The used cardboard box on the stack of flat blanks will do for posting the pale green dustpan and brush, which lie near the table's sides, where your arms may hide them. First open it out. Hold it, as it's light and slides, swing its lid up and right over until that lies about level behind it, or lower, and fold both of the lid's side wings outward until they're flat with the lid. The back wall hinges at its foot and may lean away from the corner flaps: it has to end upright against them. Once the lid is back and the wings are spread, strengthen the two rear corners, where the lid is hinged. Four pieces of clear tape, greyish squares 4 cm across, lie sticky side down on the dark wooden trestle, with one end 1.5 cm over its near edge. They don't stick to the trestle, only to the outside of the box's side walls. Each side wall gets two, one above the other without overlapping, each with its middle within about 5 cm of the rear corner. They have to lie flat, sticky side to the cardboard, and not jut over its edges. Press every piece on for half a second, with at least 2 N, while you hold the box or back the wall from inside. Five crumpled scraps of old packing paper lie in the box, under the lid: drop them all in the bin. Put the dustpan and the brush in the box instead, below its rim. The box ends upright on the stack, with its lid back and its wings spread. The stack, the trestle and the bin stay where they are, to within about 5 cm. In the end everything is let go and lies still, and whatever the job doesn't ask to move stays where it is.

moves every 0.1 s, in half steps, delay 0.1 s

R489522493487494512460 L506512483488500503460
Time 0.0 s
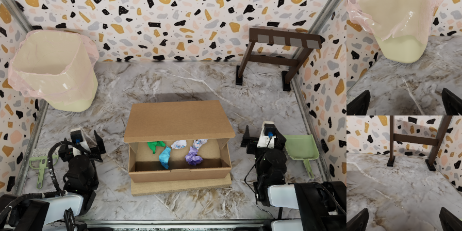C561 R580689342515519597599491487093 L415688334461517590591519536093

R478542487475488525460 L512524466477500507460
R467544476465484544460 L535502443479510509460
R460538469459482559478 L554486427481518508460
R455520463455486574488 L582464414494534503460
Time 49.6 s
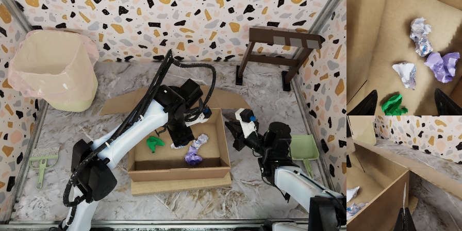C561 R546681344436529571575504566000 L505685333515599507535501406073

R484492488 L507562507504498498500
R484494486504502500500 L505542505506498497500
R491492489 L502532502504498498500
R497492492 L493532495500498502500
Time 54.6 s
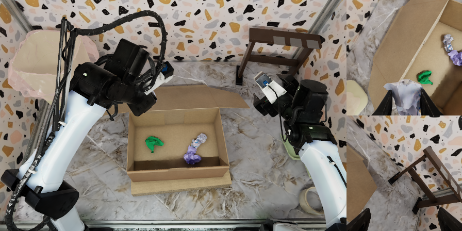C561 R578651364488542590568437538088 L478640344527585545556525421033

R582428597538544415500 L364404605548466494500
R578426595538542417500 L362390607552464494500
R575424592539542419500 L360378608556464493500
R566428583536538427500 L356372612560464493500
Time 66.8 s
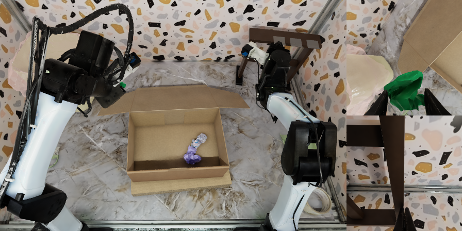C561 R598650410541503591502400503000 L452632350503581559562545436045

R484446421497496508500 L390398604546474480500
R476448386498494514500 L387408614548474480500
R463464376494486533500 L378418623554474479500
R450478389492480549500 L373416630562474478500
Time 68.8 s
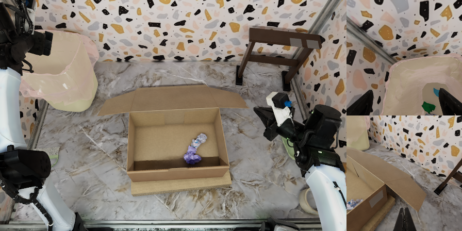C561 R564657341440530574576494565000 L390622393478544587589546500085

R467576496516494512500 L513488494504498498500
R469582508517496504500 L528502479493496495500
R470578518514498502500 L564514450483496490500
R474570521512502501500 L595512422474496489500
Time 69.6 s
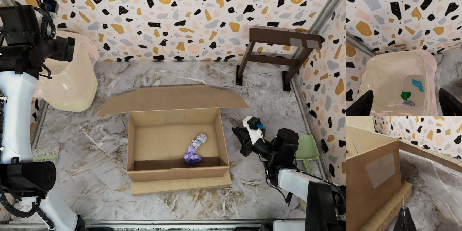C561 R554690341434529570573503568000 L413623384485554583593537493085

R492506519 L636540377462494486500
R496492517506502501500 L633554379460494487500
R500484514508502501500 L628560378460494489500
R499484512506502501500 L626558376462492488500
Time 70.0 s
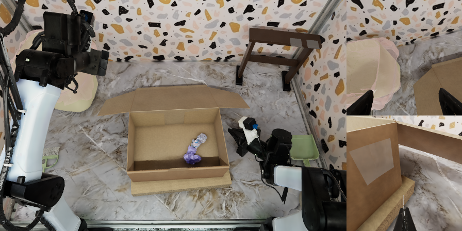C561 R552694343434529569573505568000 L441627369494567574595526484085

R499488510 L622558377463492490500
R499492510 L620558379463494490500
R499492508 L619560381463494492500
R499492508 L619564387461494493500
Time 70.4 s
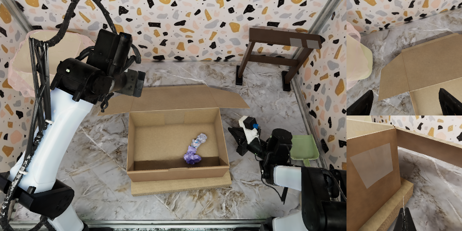C561 R552693343434528570574504568000 L467635353504577563596514477085

R501494506 L622570393461496495500
R500496502 L624570394459496495500
L626566394461500495500
L631560398465502492500
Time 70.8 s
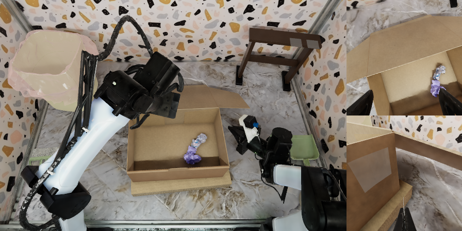C561 R552692344434527570574503567000 L492644339512586550596503473085

L618562409469504492500
L607566421473504491500
L571570441475504497500
L550572460482504498500
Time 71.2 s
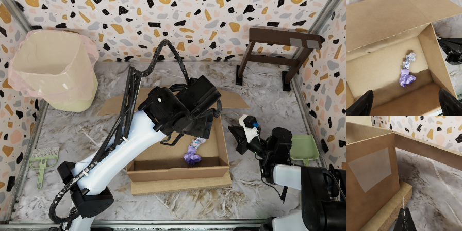C561 R552692344434527570574503567000 L514653326521591537594491468085

L517570470485502506500
L498558470487502512500
L491520477493502509500
L490498481499502506500
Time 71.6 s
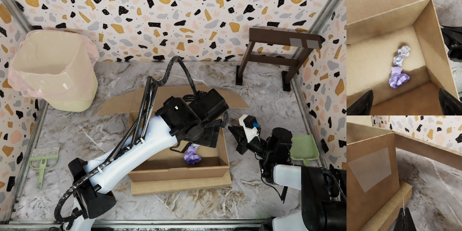C561 R552692344434527570574503567000 L519665323520593529595489470085

L485494480499504506500
L485496480499504508500
L483496480497504508500
L481496478497504508500
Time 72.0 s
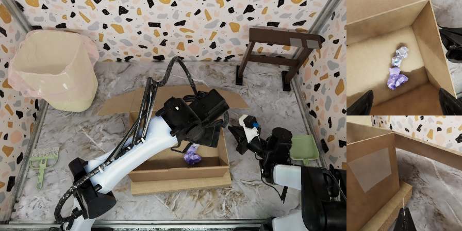C561 R552692344434527570574503567000 L520665323522593529594488470085

L479496480497502508500
L482494484499502508500
L483494490
L487494495
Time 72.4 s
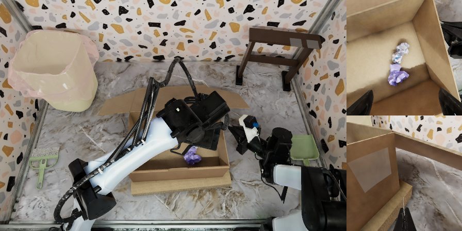C561 R552692344434527570574503567000 L519665321520594527594490469085

L492496501
L496498502
L498500504
hold
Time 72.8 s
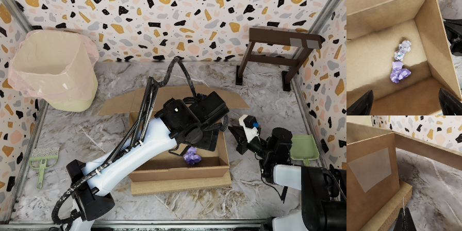C561 R552692344434527570574503567000 L517664320518594528595491469085

hold
hold
hold
R491500507 L496512498496488502506
R482500516500502500500 L491524495491476505506
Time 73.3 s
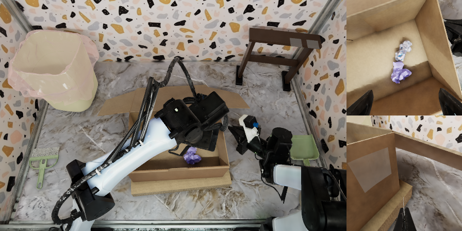C561 R552692344434527570574503567000 L517664321518594528595492469086

R474500515 L489548489485462512500
R472498516 L490570485480452517500
R475498511 L507592491478450519500
R479498507 L518604498478450517500
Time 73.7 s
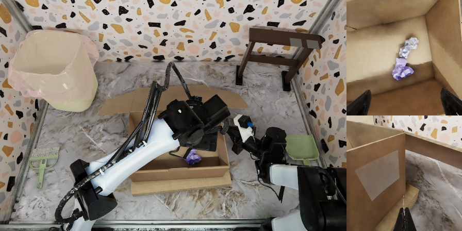C561 R547692344434528569573504568000 L516668319510596525598494483090

R482498502 L521614504485462510500
R481500496 L517618506491474505500
R483502492500502500500 L508608503495486505500
R483502490 L510592503498492500500
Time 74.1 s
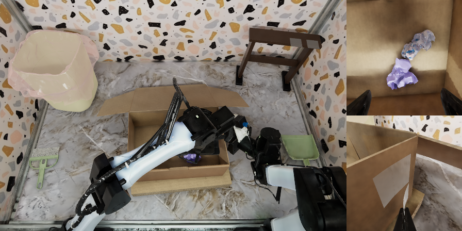C561 R543692344434528570573503568000 L517685318499598518600501499090

R491500493 L510568503
R498498496 L506556501500496498500
R500498498 L504536500500496500500
L500526498
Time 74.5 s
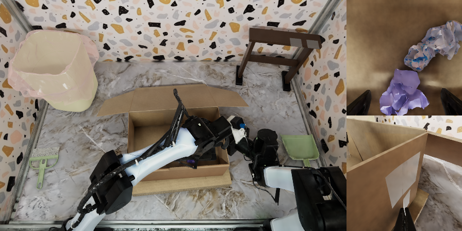C561 R542693343434529570573503568000 L516697318497599517600503501090

R500496498502498502514 L498520496
R502496496502498502509 L495516495
R502496498502498502506 L502502498500496500495
R502498498 L502500498500496500495
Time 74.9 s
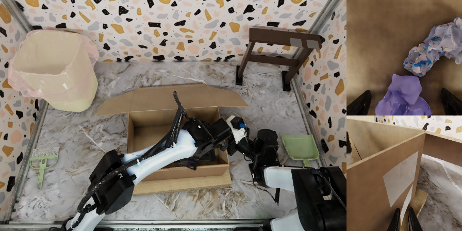C561 R542693343435529570574503568010 L516699318496599517600503501090

R503496492 L500500498500496500491
R502496484 L500500498500498500491
R501500472 L498500498500498500491
R502500466500494500500 L498500500498498500491
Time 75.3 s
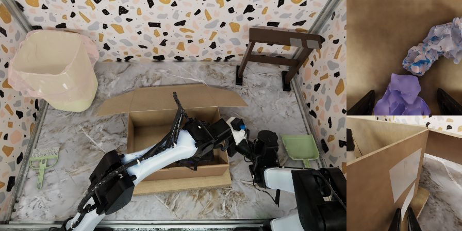C561 R542693342434529569573504568009 L517699318497599517600503502078

R514498466498492500500 L498500500498500500491
R524496467494490501500 L498500500500500502491
R540490479494492501500 L500500500500500500491
R547486488492494501500 L500500500500500500491
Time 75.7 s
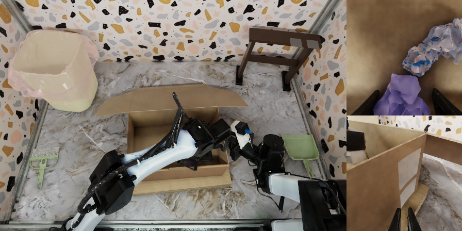C561 R545691338434527569573503568009 L517699318497599517600503502065

R542480499496496500500 L500500500500500500491
R535472510502498500500 L500500500500500500491
R517478510 L500500500500500500491
R507490505 L500500500500500500491
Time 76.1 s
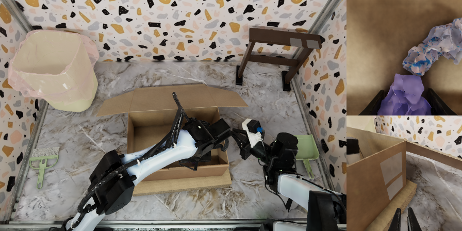C561 R553687338435527571574503567009 L517699318497599517600503502053

L500500500500500500491
L500500500500500500491
R500496504 L500500500500500500495
R500496504 L500500500500500500495
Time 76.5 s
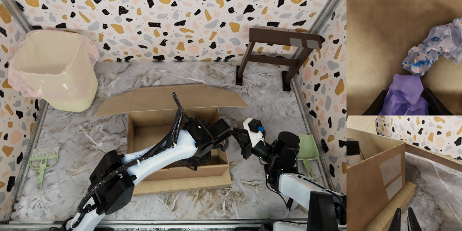C561 R553687338434527570573503568009 L517699318497599517600503502049

L500500500500500500495
L500500500500500500506
hold
hold
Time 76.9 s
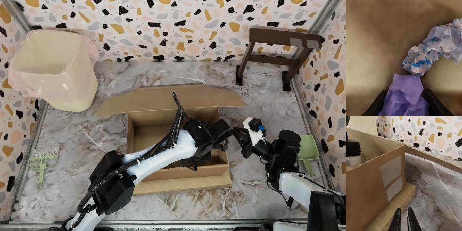C561 R553686339433527569573503569009 L517699318497599517600503502049

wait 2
R501498492488500501500 L498484500502500498500
R500496484478500503500 L498466498503500496500
R506456481478500501500 L496422498509500489500
R508420479482500500500 L494384497512500482500
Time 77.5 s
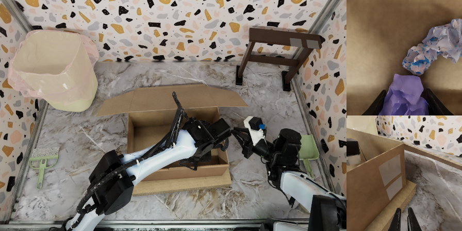C561 R554685338433530568573507568009 L517698318497598517600502502049

R521384493493502489500 L494342499519500476500
R533374504498506480500 L496318500523500471500
R556402530505516461540 L487314512527500471500
R574434549511526444540 L476324521529498474500
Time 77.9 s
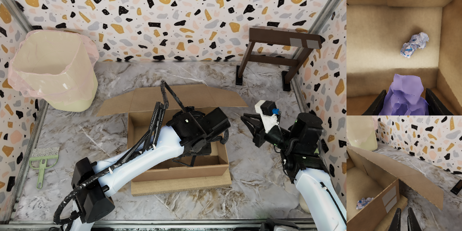C561 R558661341436530571574497567018 L516674318511596527599488502049

R591472570515536428540 L439356544530494482500
R605490586518542419540 L411380565531490490500
R612494593520544415531 L376406588530486498500
R614484595524546413512 L361420597531484502500
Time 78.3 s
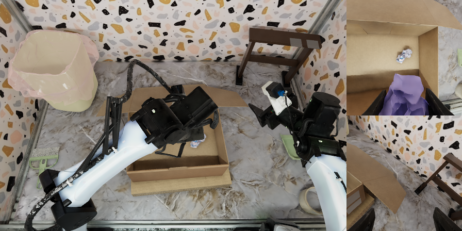C561 R570651352459538583577466554082 L508650323521588542597475503049

R612468593528546412500 L358432594529484505500
R612454595531544410500 L364436593529486505500
R606440596535544409500 L371434596531486502500
R606430596538544411500 L373432598531486502500
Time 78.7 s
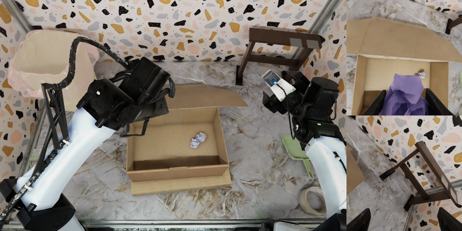C561 R586650366492541591564432536088 L483638337514582555596475513049

R602428592540544413500 L373430600532486502500
R600424591540542415500 L375424600534488500500
R589428584539540421500 L375410604538488497500
R580430575536536429500 L377400603542490495500
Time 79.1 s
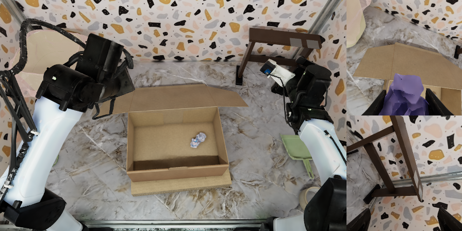C561 R600648381520528594534408520088 L459630350504576564594475523049

R564436561533530442500 L378402611544490495500
R552440548530526452500 L380420623542490497500
R540450533524518467500 L377444634542488499500
R529458523520514479500 L373456636542488501500
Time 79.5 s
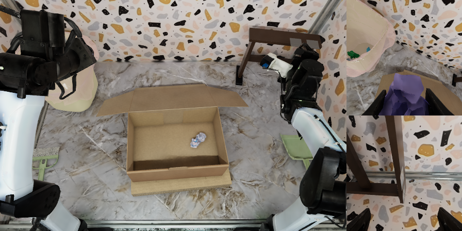C561 R609647392535514593509401511088 L435616364496563578590468530049

R518460512517510488500 L369470631542488501500
R513462505517508494500 L364480629545488503500
R510466501516508496500 L371496620539490503500
R508470499514508498500 L381506613533490504500
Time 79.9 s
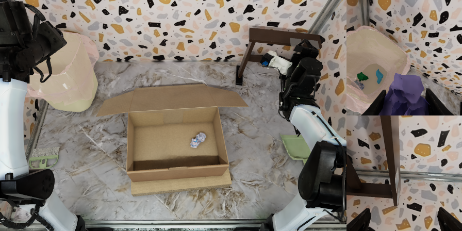C561 R610645394536509593503400509088 L411616378485552584585464538049

R510472499512508499500 L405506598529494503500
R508474499512508499500 L421506584525496503500
R506476501512506499500 L445496565523498503500
R504482502508504499500 L458490551521500506500
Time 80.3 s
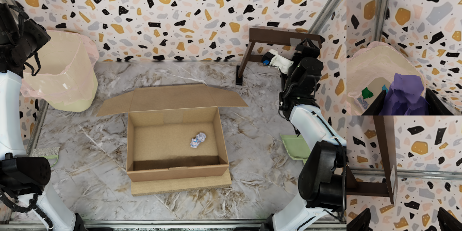C561 R611643394539506592502400506088 L395622389478548585582461543049

R502490500 L475482541519504506500
L486478534517504504500
L490482531515506504537
L492484531515506504537
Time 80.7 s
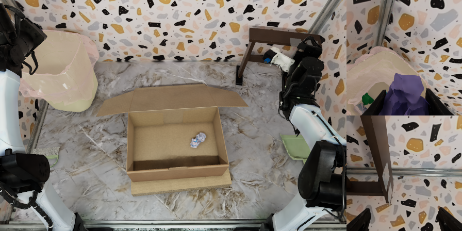C561 R612641394540503591502400503088 L391622391476546586581461544056

L493482529515506504522
L491482529515504504500
L493484525513504505500
L494486519510502503500
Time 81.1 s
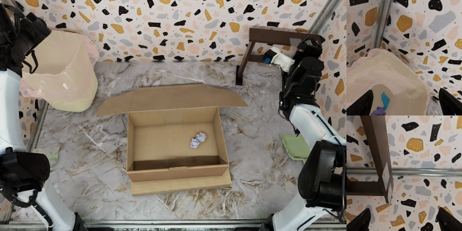C561 R612641394540503591502400503088 L391622393477544587582460542085

L497482510508502503500
L516482496503506506495
L534490484499508508495
L574504463489518511491
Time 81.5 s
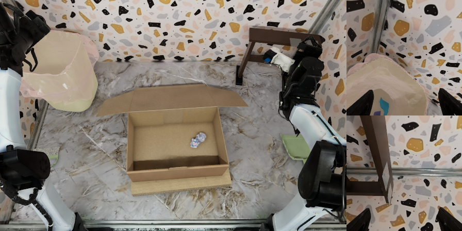C561 R612641394540503591502400503088 L390621395478540589583460539083

L610510440482524514491
L651500419480534517491
L672496403478536519493
L671510395476536521500
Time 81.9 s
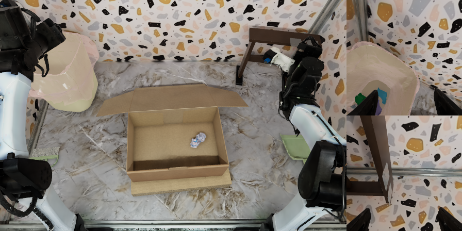C561 R612641394540503591502400503088 L407623390488545588590468529070

L663530396472534521500
L653554401468534522500
L646570404467532524500
L643582402467532524500
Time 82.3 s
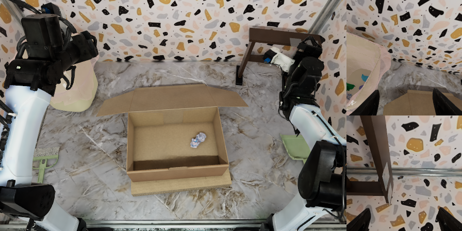C561 R612641394540503591502400503088 L437622377504551586597478508068

L641584398467532524500
L639580397469532526500
L635576397469532526500
L630576396469532528500
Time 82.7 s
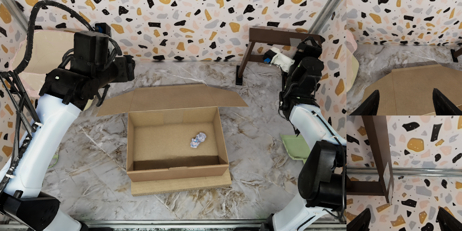C561 R612642394540504591502400503088 L464632365517561577598487488068

L629584398467532530500
L627592404466532532500
L628594406466532532500
L626588406468532532500
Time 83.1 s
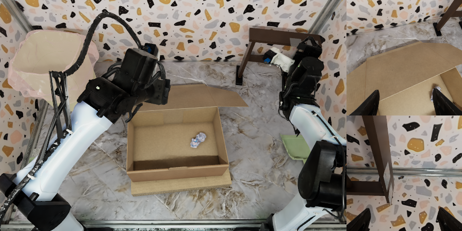C561 R612642394540504591502400503088 L491641351527571565594494467068

L626580406472532532500
L613578418475530527500
L600582428479528527500
L566590444481524524500
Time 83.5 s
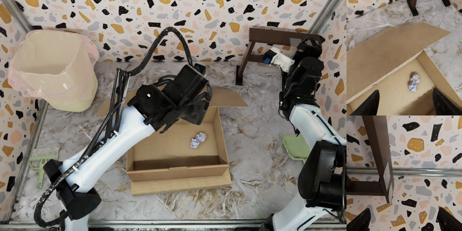C561 R612642394540504591502400503088 L517650340533579551585498448068

L541590457483520522500
L512578466484512520500
L498566470486508520500
L493554473488504518500
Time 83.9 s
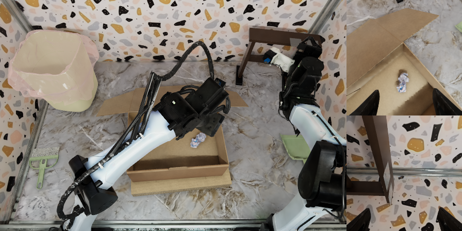C561 R612642394540504591502400503088 L526659336533583544579500439068

L489544477490502515500
L487540477490502515500
L487538477490500513500
L487538477492500513500
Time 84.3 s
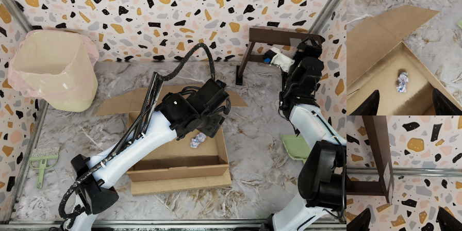C561 R612642394540504591502400503088 L526661336533584543579501438068

L487536477492500513500
L488530481492500513500
L491512489495498507500
L489506493497498506500
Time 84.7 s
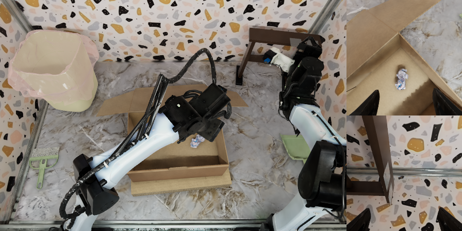C561 R612642394540504591502400503088 L526665334530587540578502437068

L492500499
L494498501
L496496502
L498494504
